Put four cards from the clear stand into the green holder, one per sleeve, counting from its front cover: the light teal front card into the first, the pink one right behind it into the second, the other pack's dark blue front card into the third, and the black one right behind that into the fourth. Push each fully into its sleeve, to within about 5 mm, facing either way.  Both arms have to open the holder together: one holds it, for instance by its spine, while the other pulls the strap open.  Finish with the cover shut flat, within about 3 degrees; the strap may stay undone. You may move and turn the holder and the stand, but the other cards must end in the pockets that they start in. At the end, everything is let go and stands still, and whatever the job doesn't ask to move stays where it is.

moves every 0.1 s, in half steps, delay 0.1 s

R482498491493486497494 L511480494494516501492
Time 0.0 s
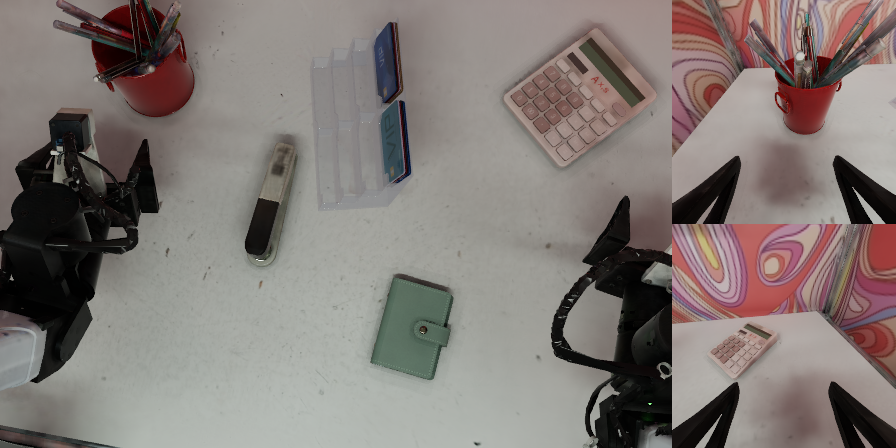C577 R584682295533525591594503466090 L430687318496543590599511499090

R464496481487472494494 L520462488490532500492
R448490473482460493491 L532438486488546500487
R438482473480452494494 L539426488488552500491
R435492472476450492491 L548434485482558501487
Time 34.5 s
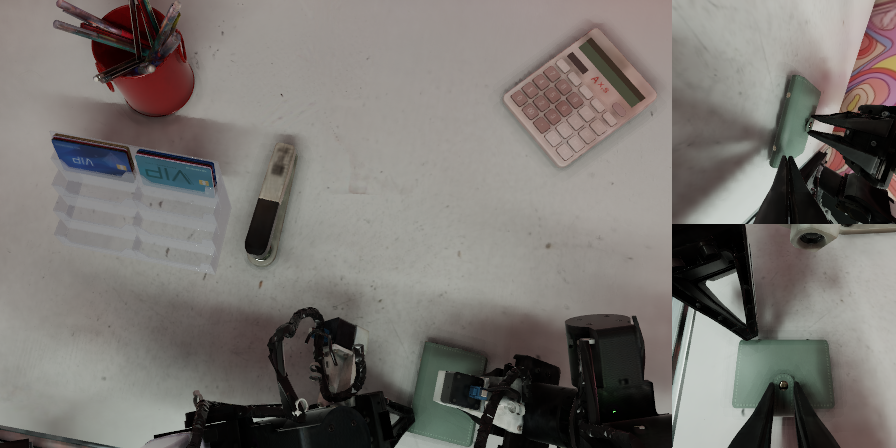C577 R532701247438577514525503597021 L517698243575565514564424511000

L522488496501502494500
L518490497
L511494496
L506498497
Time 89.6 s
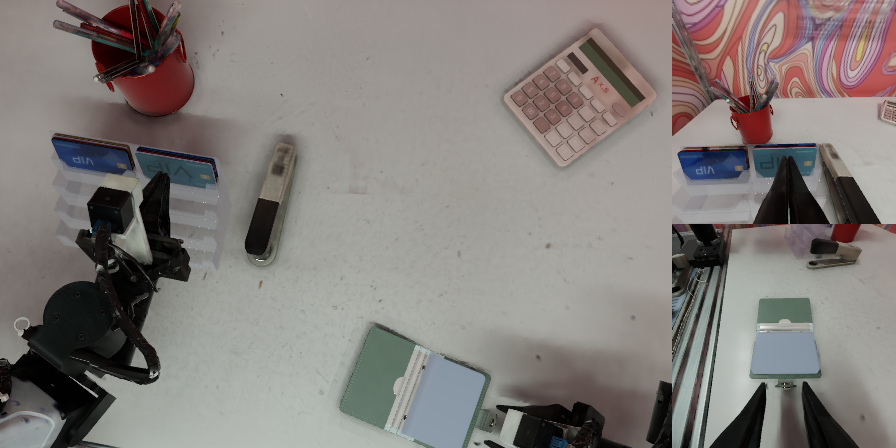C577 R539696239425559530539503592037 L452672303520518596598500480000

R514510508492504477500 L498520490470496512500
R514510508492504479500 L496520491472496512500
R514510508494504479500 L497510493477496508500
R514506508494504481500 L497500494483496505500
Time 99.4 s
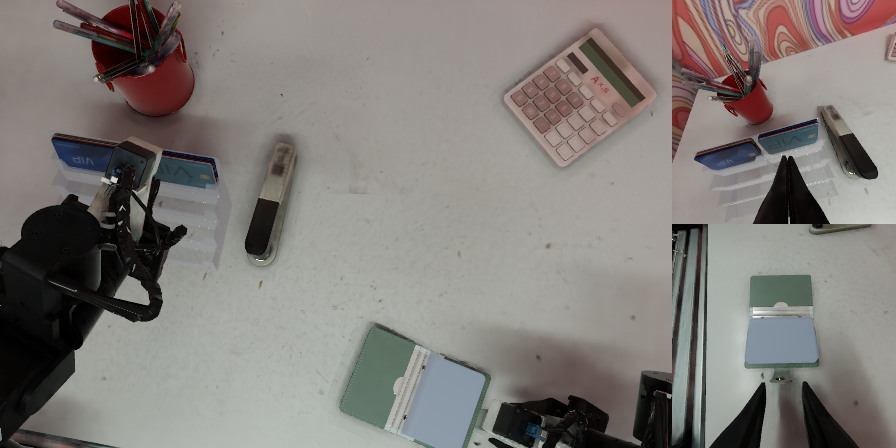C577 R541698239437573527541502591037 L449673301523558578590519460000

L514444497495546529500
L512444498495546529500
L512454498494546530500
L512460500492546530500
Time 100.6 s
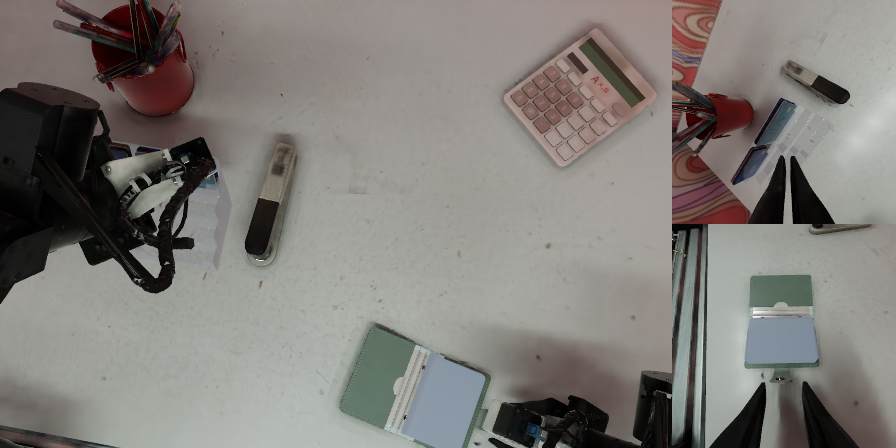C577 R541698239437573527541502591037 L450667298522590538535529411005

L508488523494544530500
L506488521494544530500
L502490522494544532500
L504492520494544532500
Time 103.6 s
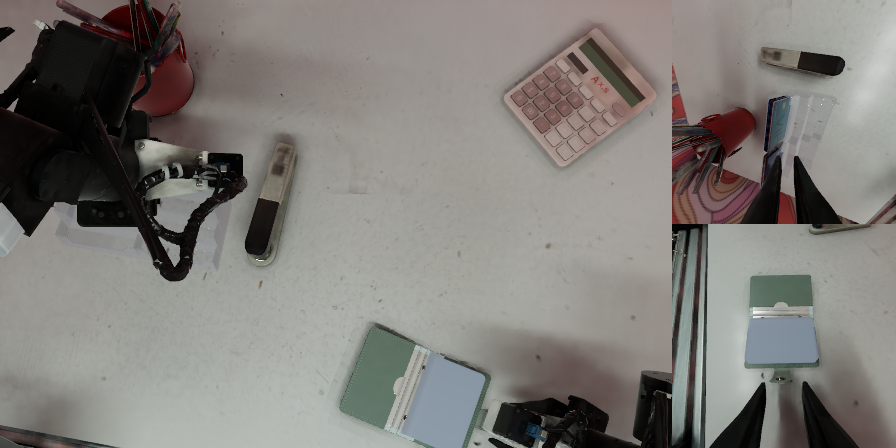C577 R541698239437573527541502591037 L450668301511596526502526404010

L509492506520458455500
L508488509522458455500
L508486511521458453500
L509486513523458453495
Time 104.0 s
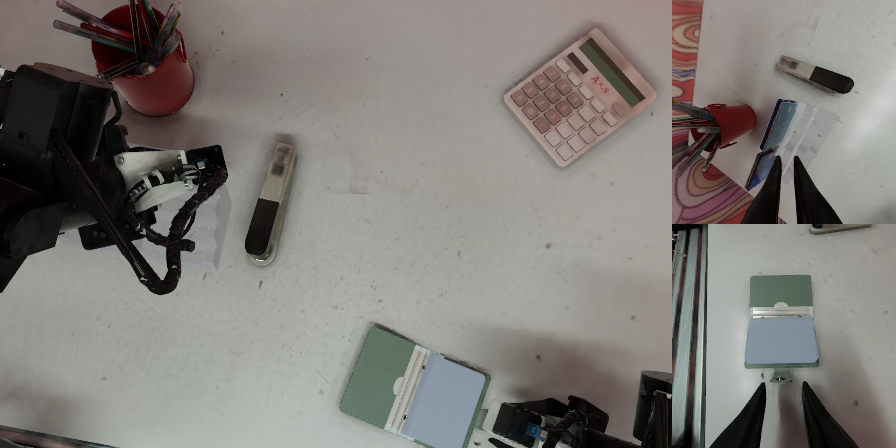C577 R541698239437573527541502591037 L449668300522589539527533410010

L511486514523458453495
L509486517524458455493
L510486518526456454500
L510486518526456454500
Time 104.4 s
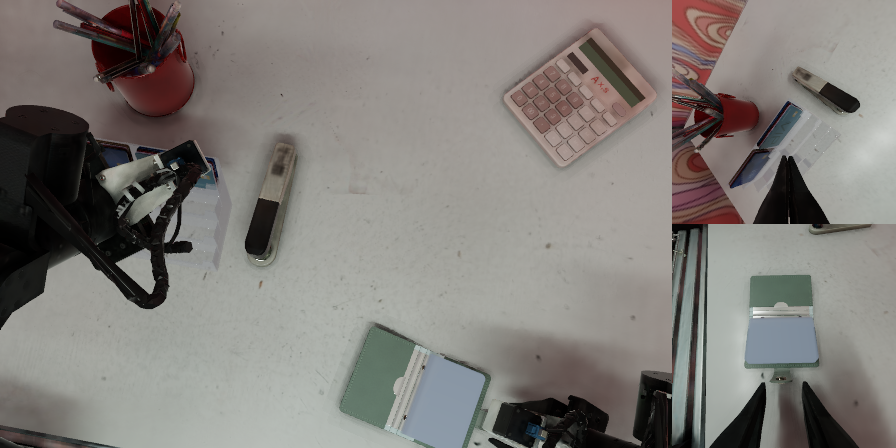C577 R541698239437573527541502591037 L450669299527582550547534419000

L508486519528456454500
L507484523528456456500
L505482524530456455500
L503480524530454455500
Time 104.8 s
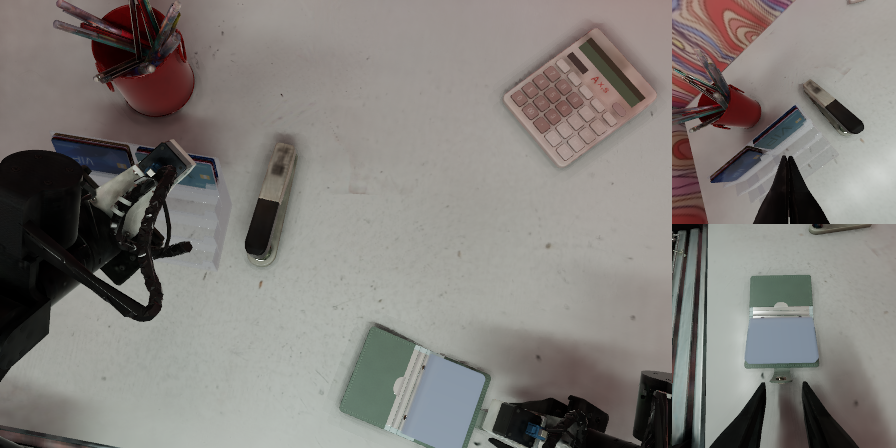C577 R541698239437573527541502591037 L450671299530572562567530433000

L503480524532454455500
L501478524532454453500
L499476525532454453500
L497472525534452453500
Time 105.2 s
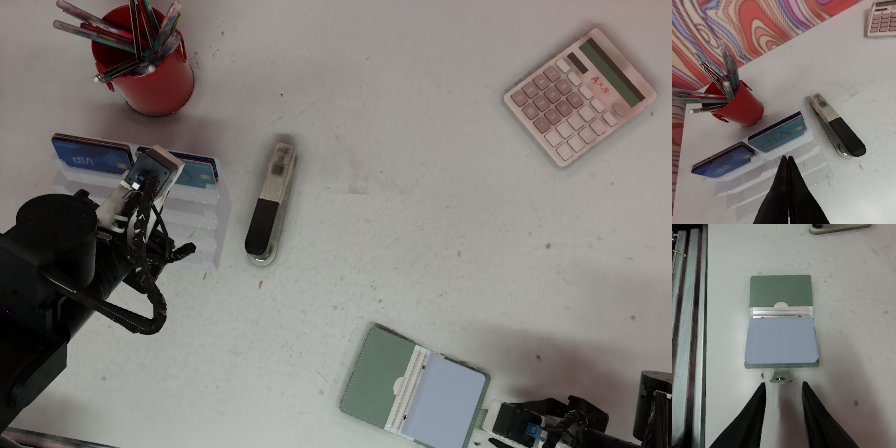C577 R541698239437573527541502591037 L452673298528561574583523449000

L496470523536452452500
L494468522536452452500
L490470520534450453500
L488470521527460462500
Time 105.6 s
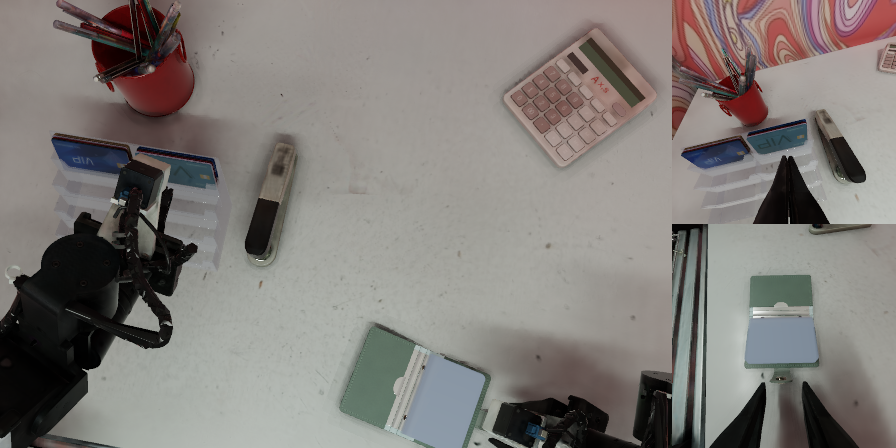C577 R541698239437573527541502591037 L453674299522549584594513468000

L485472519521472472500
L485472517517480480500
L490480510514488487500
L491488506508492490500
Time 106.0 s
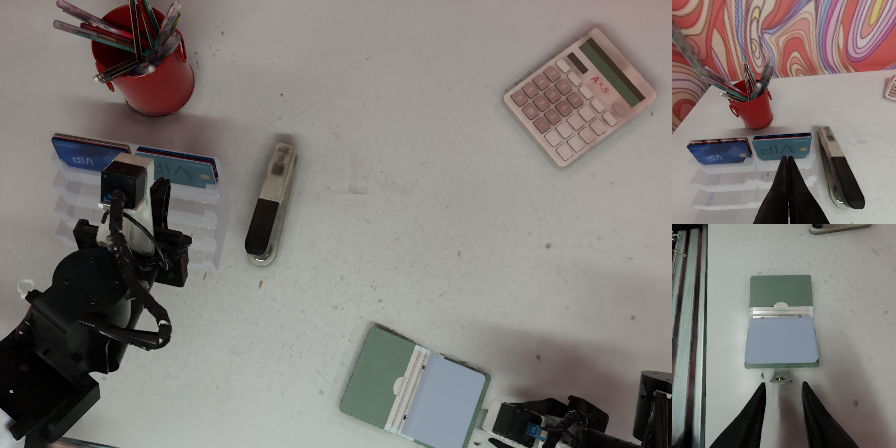C577 R541698239437573527541502591037 L452671301517540590598505480000

L493492503507494493500
L494494503505496495500
L496494503505496495500
L498496502
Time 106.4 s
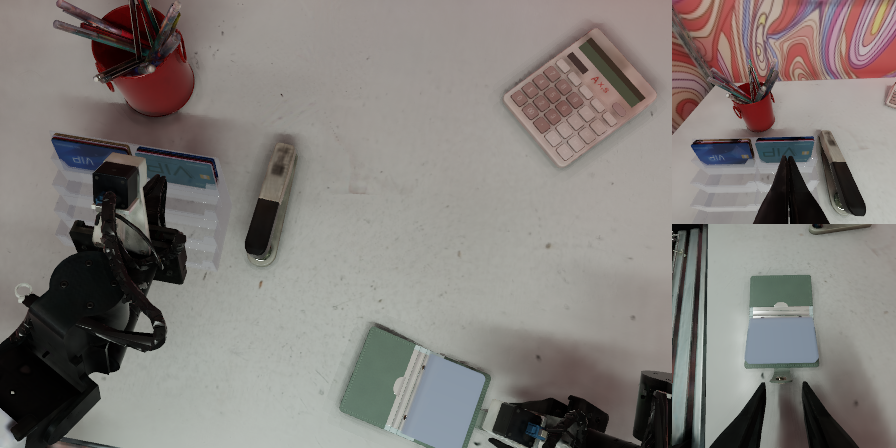C577 R541698239437573527541502591037 L452671301516537591598503482000

hold
hold
hold
L500504500
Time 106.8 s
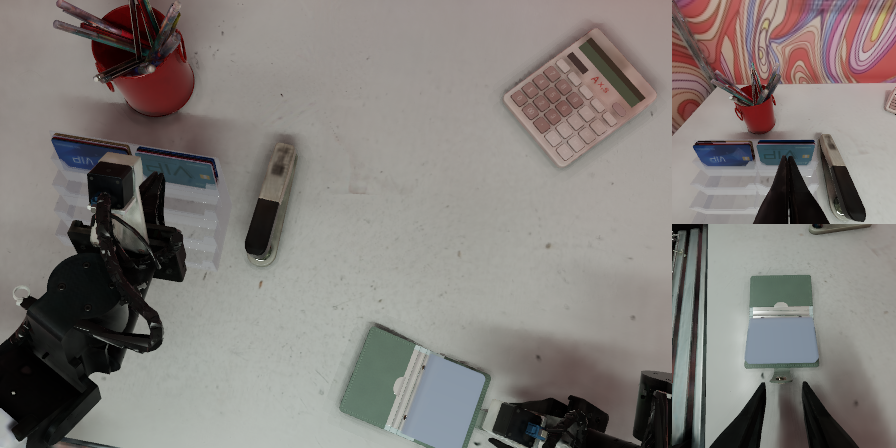C577 R541698239437573527541502591037 L452670302515536592599502483000

L500504500
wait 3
L503506514
L506510529
L510510539
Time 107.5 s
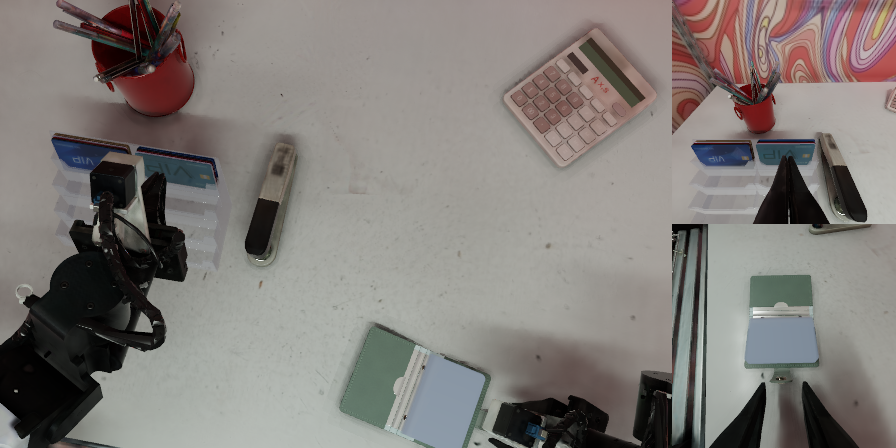C577 R541698239437573527541502591037 L451673303514538591599503484000

L512496540
L516476540509506496500
L519470537511506494500
L516474531509506496500
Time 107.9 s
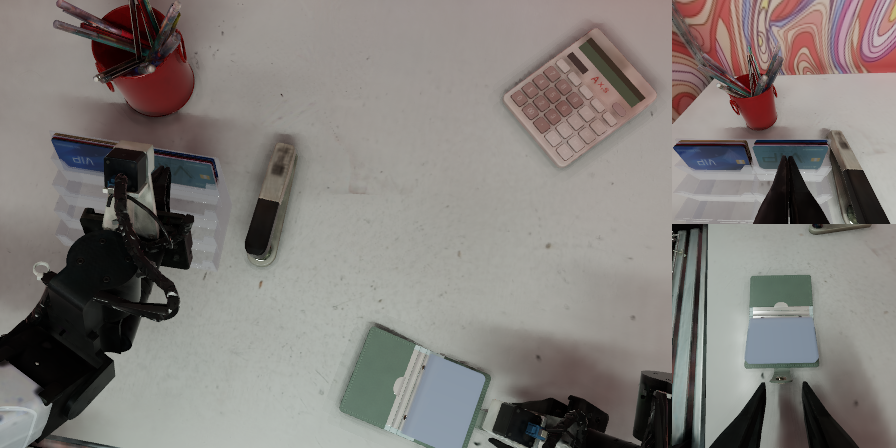C577 R541698239437573527541502591037 L451677307513540591599503484000

L515476526507506497500
L514480520507506497500
L514482518507504497500
L513488514507504497500
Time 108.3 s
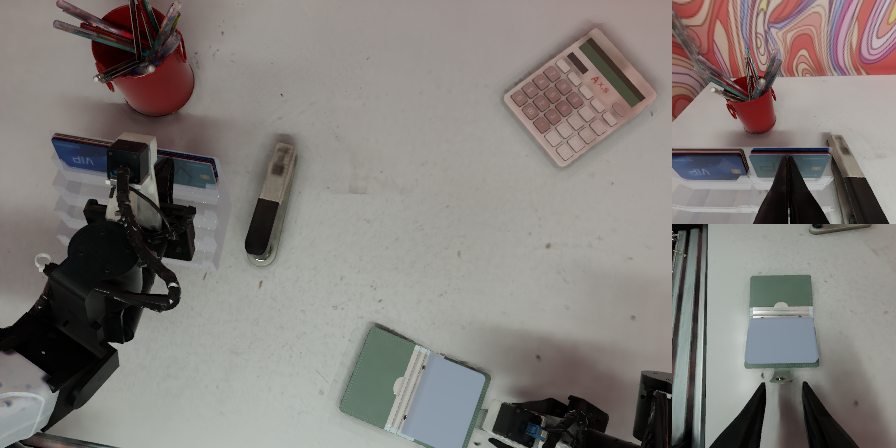C577 R541698239437573527541502591037 L452677308514540591599503484000

L511492512508504498500
L508488511508504498500
L508490509506504499500
L505490505
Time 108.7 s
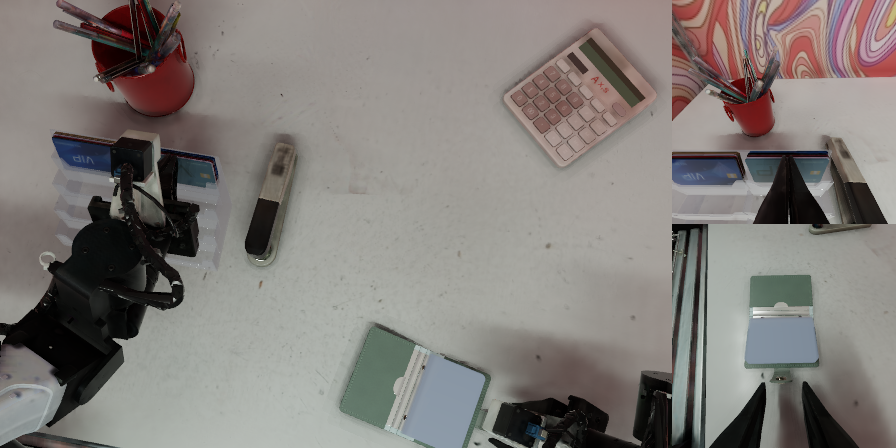C577 R541698239437573527541502591037 L453677310514538591599502484000

L505494503
L505494503
L505494503
L503496504
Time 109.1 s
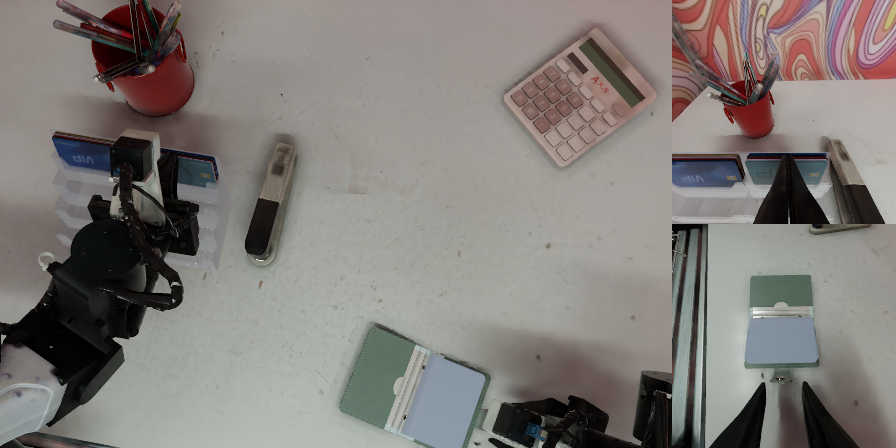C577 R541698239437573527541502591037 L453677310515537592599502483000

L502496502
L502496502
L502500502
hold
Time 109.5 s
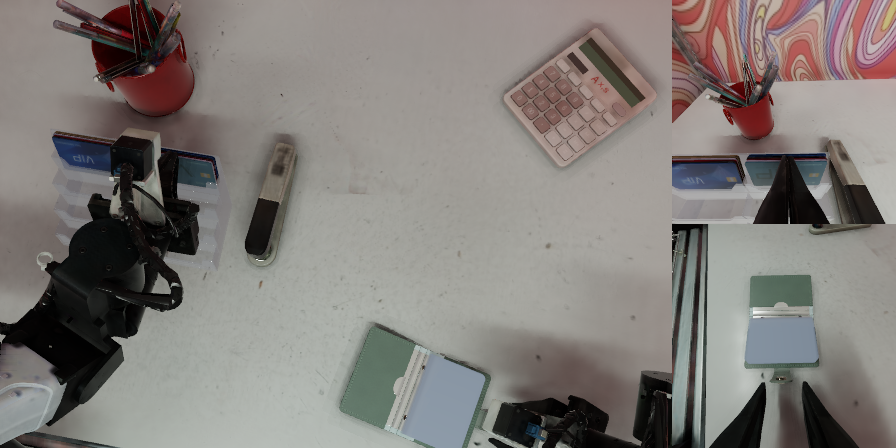C577 R541698239437573527541502591037 L453677310515537592598503482000

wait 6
L499498496
L498496490
L498492488
L497486486
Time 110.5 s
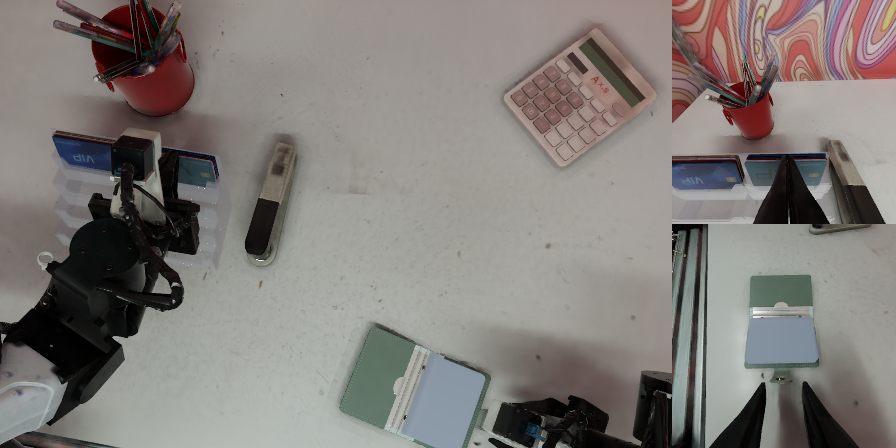C577 R541698239437573527541502591037 L453676310515536592598503482000

L498482490
L497486493
L498494500494500503500
L502494510
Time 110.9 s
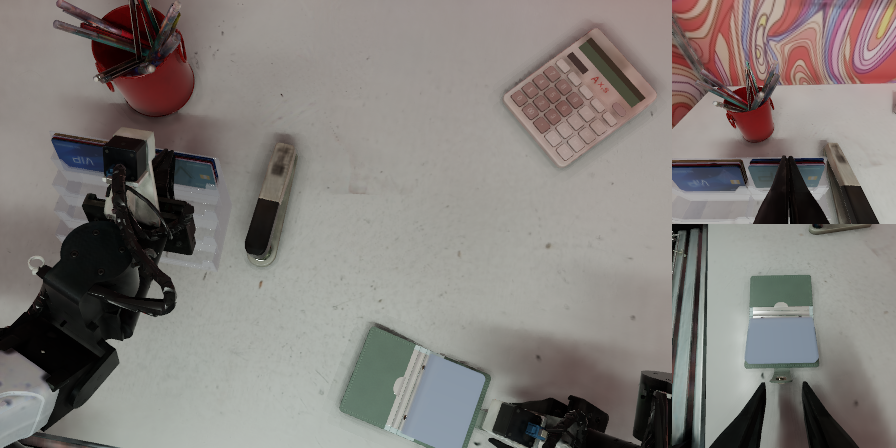C577 R541698239437573527541502591037 L453674310516535592598502482000

L504494509
L503498506
L498506502
L498506500
